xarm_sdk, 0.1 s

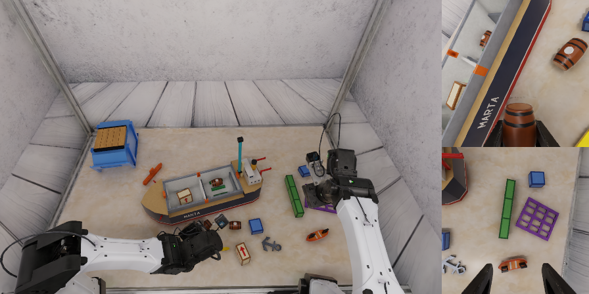R 262 -348 194, 49 -7 -87, 17 -97 18, 55. L 209 4 76, 75 -21 -63, -60 -62 -50, 29. Camera -136 -49 865, 66 -1 -75, -2 -100 -1
right.set_servo_cartesian([262.2, -348.3, 193.7, 168.5, -27.8, 15.4])
right.set_gripper_position(508)
left.set_servo_cartesian([208.5, 3.7, 76.0, -141.5, -36.1, -69.5])
left.set_gripper_position(270)

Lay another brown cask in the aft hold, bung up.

right.set_servo_cartesian([258.1, -306.9, 199.9, 178.3, -26.4, 11.5])
right.set_gripper_position(520)
left.set_servo_cartesian([208.4, -5.4, 87.7, -132.0, -35.3, -82.3])
left.set_gripper_position(170)
